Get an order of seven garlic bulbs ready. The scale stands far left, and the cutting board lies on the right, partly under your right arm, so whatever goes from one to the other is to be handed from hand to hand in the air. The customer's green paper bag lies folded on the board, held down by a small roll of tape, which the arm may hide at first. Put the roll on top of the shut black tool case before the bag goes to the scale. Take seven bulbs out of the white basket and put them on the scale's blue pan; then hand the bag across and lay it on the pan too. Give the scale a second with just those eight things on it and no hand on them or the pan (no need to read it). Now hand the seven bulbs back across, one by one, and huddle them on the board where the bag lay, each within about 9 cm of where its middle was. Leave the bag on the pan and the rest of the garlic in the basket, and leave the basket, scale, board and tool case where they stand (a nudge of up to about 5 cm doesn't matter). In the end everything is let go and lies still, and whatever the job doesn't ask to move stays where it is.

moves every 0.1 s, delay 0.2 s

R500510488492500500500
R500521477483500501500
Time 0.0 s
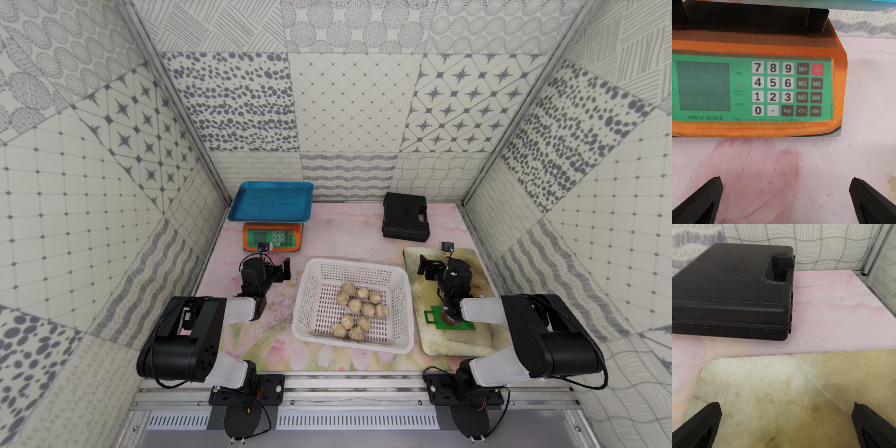C551 R593688361509540591600499491093 L444690360506548587600495496093

R501518456474500502500
R501513440468500502500
R501497424466500504500
R502489413463500505500
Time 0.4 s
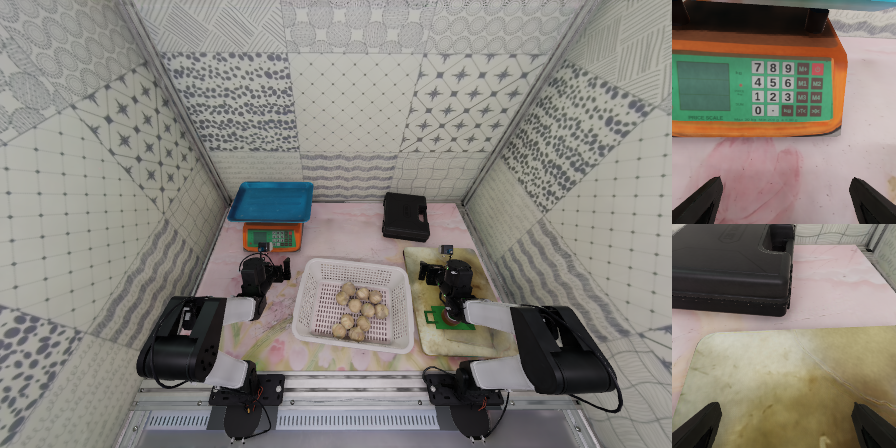C551 R593691354509553584600498491093 L444690360506548587600495496093

R502485407463500505500
R501486402464499505500
R500496403466498505500
R500501406469498505500
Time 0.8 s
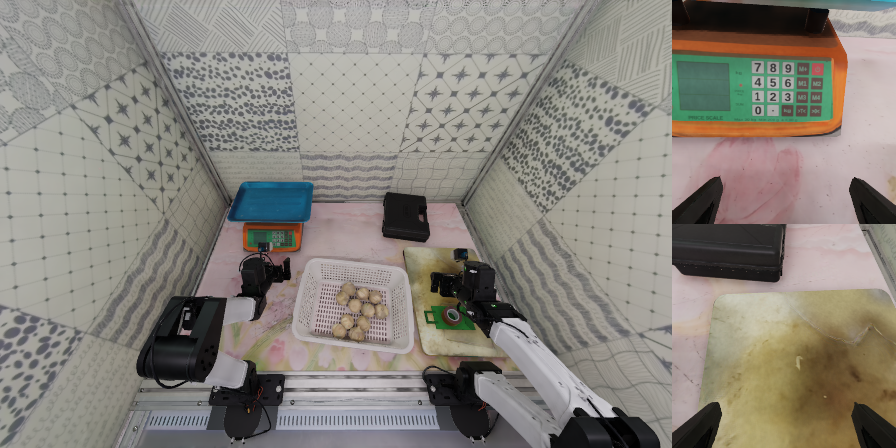C551 R594678334507569572600499491093 L444690360506548587600495496093

R499505421475498504500
R498503436481498504500
R499501458489499503500
R501497476495501502500
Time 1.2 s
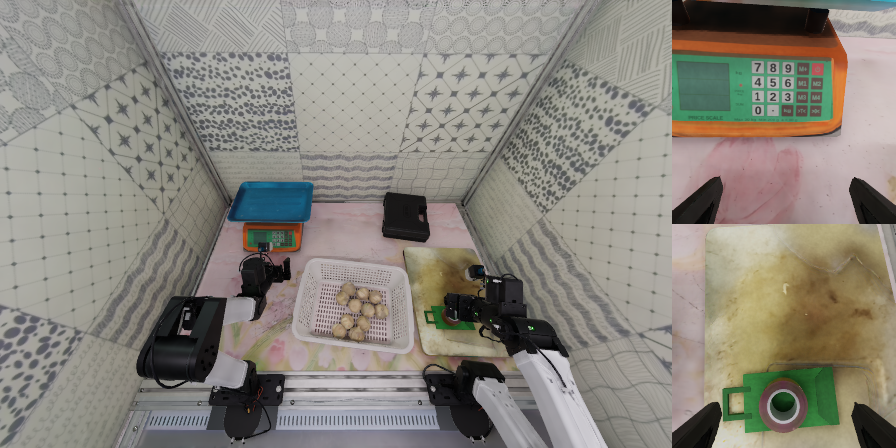C551 R596674311506583556599500490093 L444690360506548587600495496093

R499497488
R498496494
R498495497
R498495498
